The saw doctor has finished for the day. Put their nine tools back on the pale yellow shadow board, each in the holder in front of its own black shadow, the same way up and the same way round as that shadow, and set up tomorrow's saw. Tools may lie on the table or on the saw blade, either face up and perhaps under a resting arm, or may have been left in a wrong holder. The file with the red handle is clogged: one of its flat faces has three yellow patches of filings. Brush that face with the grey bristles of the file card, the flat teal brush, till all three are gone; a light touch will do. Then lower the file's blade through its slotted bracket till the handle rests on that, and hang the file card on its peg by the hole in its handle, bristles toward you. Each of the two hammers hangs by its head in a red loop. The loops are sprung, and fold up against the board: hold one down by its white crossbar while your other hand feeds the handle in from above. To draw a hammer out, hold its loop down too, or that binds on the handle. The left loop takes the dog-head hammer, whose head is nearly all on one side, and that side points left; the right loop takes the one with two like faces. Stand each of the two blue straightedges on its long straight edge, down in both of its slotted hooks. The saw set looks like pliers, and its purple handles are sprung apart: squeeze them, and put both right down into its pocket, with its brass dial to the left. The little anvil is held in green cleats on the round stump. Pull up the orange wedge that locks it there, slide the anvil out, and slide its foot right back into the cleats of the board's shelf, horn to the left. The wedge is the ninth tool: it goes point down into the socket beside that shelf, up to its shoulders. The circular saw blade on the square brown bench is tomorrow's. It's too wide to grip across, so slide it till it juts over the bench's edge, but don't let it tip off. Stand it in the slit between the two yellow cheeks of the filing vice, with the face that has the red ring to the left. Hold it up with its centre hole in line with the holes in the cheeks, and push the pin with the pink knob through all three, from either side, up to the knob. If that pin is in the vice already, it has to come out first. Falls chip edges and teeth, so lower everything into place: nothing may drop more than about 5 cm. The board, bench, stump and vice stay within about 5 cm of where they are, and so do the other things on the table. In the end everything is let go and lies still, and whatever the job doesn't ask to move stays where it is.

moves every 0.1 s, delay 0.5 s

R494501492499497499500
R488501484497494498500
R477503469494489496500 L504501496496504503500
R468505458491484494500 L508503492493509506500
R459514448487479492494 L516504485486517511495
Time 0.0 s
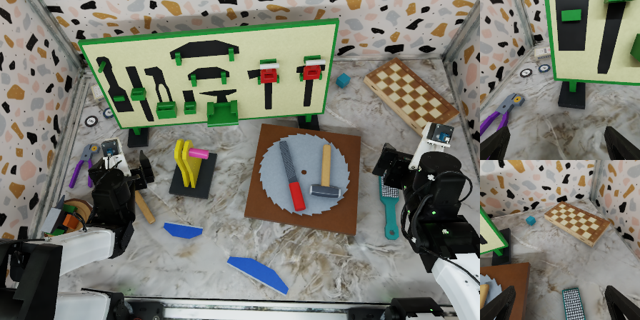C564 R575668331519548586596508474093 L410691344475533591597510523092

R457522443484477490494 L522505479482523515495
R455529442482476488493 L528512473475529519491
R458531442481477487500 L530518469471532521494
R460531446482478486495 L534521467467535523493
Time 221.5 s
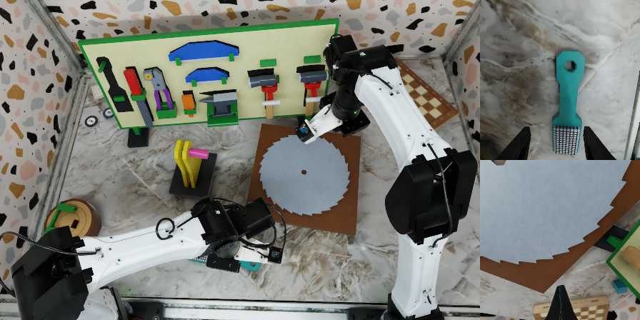C564 R544683353502600507456495590000 L479702287503600505481505402051

L496500495497500502500
L497501497
hold
hold
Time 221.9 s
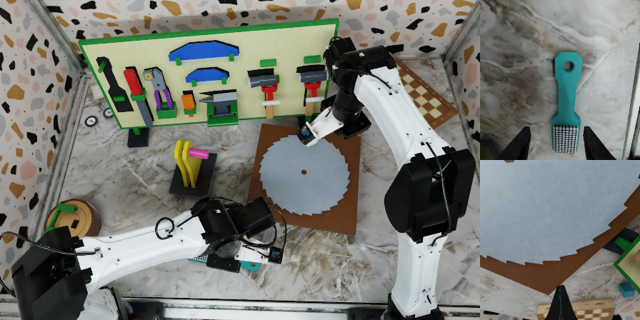C564 R545684351504600504456498590000 L479701286503600503480504402051

hold
hold
R499507500 L500511500
R499514500 L500521500
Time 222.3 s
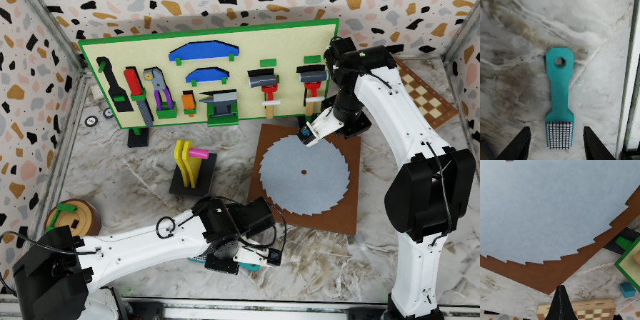C564 R545684351504600504456498590000 L478701285501600500480500402051

R499517499 L499530499
R499515501 L499534499
R498509504 L502528500
R498506504 L504523502
R498505503 L505514502502501498500
R498505502 L504508501
R499504501 L503504501
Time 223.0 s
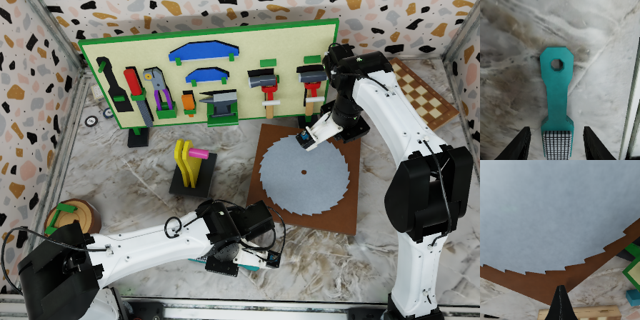C564 R546689350504600502456500590000 L477708284499600499480498402051

R499503501 L501503500
L500503500
L499503500
L499503500
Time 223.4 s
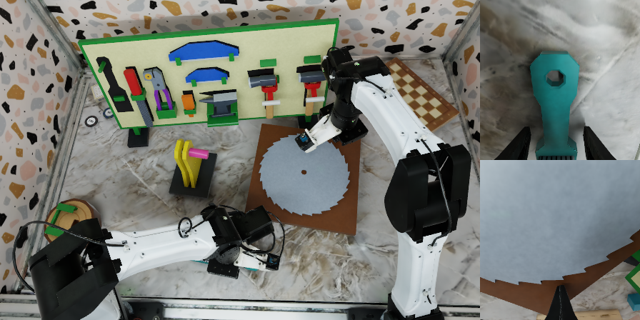C564 R546691351504600503456499590000 L478713284500600499480499402051

L498503500
L498502500
hold
hold
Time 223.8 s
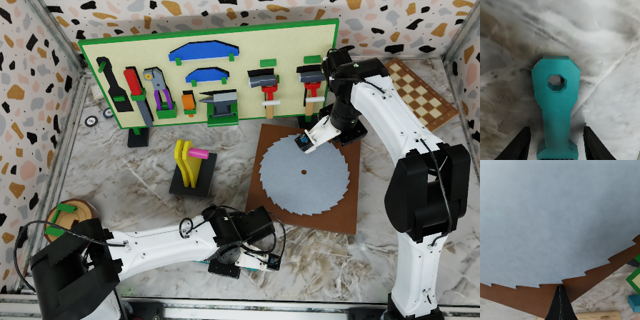C564 R546692351504600503456499590000 L478713284500600499480499402051

hold
hold
L499500500500500500460
L499500500500500500460
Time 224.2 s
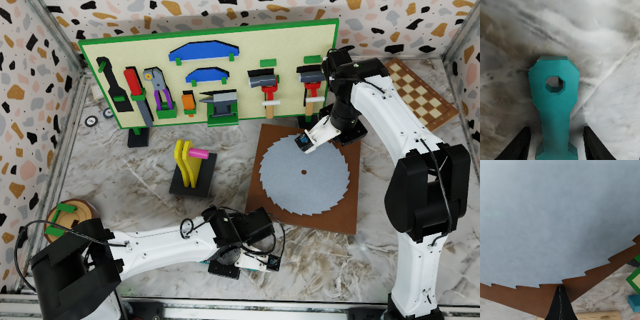C564 R546692351504600503456499590000 L478714284500600499479499402051

L499500500500500500467
L499500500500500500479
L499500500500500500479
L499500500500500500479
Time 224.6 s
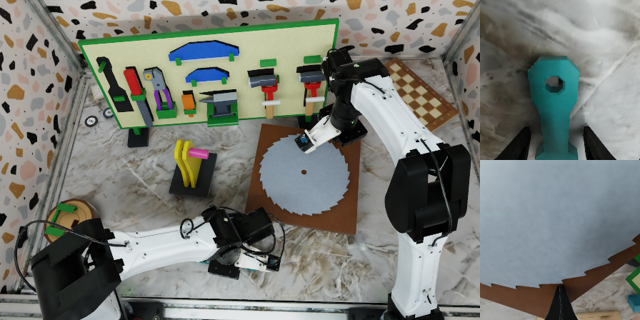C564 R546692351504600503456499590000 L478714284500600499479499402042

L499490500
L500480500
L501471501
L502462502
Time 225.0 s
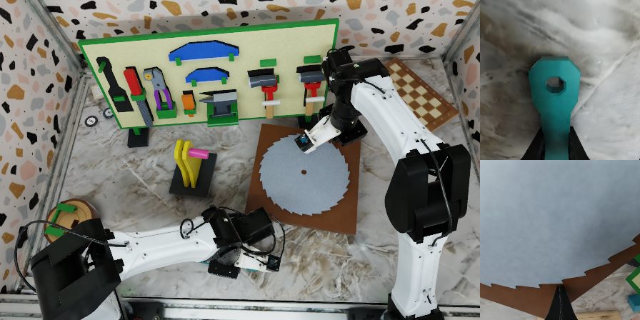C564 R546692351504600503456499590000 L478714284500600499479499402021

L504466503
L503476502
L500485501
L501489501
L503489502
L504489503
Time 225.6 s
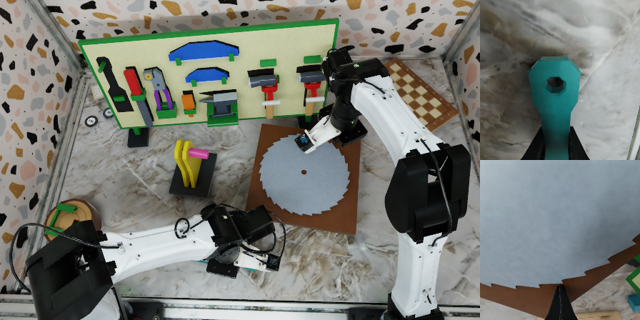C564 R546692351504600503456499590000 L478709284499600499479499402021

L504490503
L503492502
L501495501
L500498500
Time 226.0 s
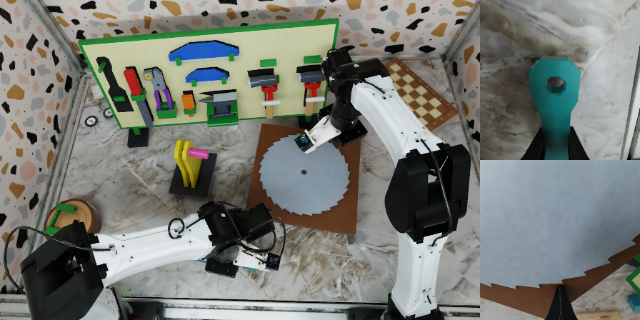C564 R546692351504600503456499590000 L477707284499600499479498402021

hold
hold
hold
R498502499500500500500 L494493504503495497490
